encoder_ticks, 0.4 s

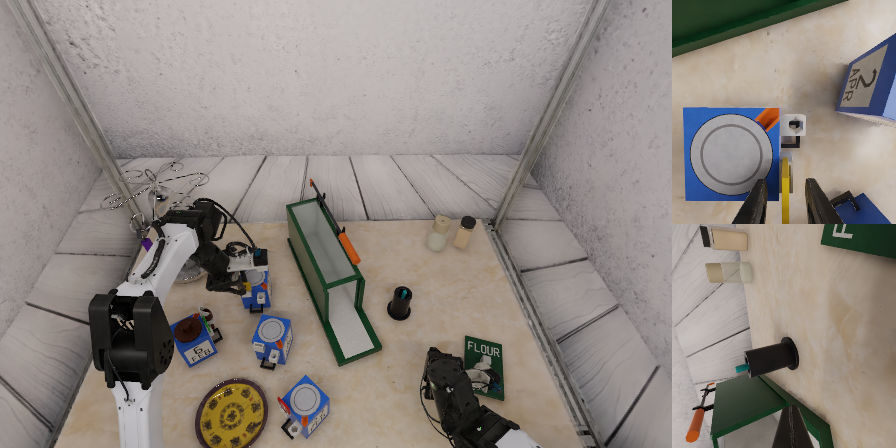R joints 32 53 10 9 33 110, 268 -244 87, 88 -9 -46, -46 6 -89, 0. L joints -5 127 118 -77 23 81, 437 205 117, 2 -40 -92, -100 -6 0, 26. Camera -75 5 863, 69 -4 -72, -4 -100 2
2411,2647,2164,2151,2421,3298,0,1995,3494,3385,1174,2313,2971,26

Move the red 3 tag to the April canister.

2411,2647,2164,2151,2421,3298,0,1952,3431,3411,1067,2275,3013,26
